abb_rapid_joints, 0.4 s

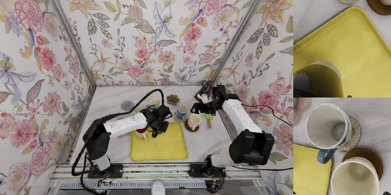R joints -7 83 72 -61 -21 -10, 316 -281 184, 33 32 -89, 16 -94 -29, 89. L joints -57 97 75 -39 1 -26, 227 -48 141, 25 -41 -87, -55 -80 22, 9. Camera -150 62 860, 66 0 -75, -1 -100 0
T_ROB_R: MoveAbsJ [-6.6,82.7,72.4,-61.2,-21.3,-10.3], vmax, fine, tool0;
T_ROB_R: g_MoveTo 88.5;
T_ROB_L: MoveAbsJ [-57.4,96.9,75.5,-39.3,1.1,-25.8], vmax, fine, tool0;
T_ROB_L: g_MoveTo 9.3;

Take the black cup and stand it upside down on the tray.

T_ROB_R: MoveAbsJ [-2.1,79.8,73.5,-61.4,-31.7,1.6], vmax, fine, tool0;
T_ROB_R: g_MoveTo 89.4;
T_ROB_L: MoveAbsJ [-49.1,83.6,70.9,-33.1,8.0,-29.0], vmax, fine, tool0;
T_ROB_L: g_MoveTo 0.0;
